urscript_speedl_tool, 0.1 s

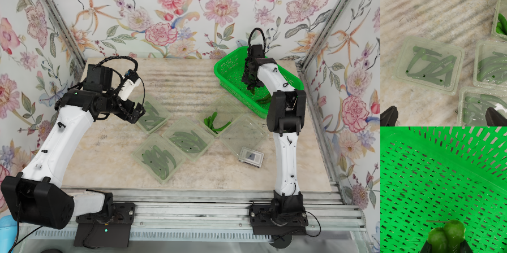R 304 836 739, 19 87 45, 94 -3 -34, 26. L -193 655 468, 33 80 51, 83 1 -56, 89. Camera 885, 1 86 51, 100 -1 0

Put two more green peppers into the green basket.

speedl(in_tool([0.008, -0.001, -0.006, 0.00, 0.00, 0.00]), a=5) # right
rq_move(189) # right
speedl(in_tool([0.000, 0.000, 0.000, 0.00, 0.00, 0.00]), a=5) # left
rq_move(10) # left
